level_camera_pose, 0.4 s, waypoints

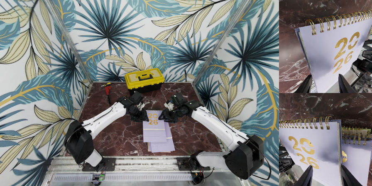R 168 645 279, -53 85 4, 85 53 -8, 49. L 44 643 271, 55 83 -9, 83 -56 -7, 47. Camera 797, 1 78 62, 100 -1 0
R542661320447585504585553492049 L511661318555583491583444493047

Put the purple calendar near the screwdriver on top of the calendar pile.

R549661309438578504578562498049 L526660309562578496578438490047
